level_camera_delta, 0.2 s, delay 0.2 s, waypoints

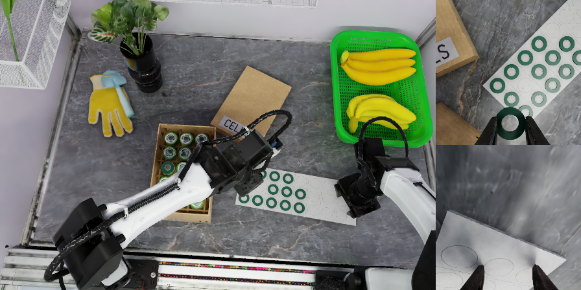R 356 883 150, -2 99 -11, 36 -9 -93, 50. L 81 787 211, 35 91 22, 56 -1 -83, 30. Camera 901, 0 94 34, 100 0 0

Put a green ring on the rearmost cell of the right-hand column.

R502502501500501499499 L427398552517489486496
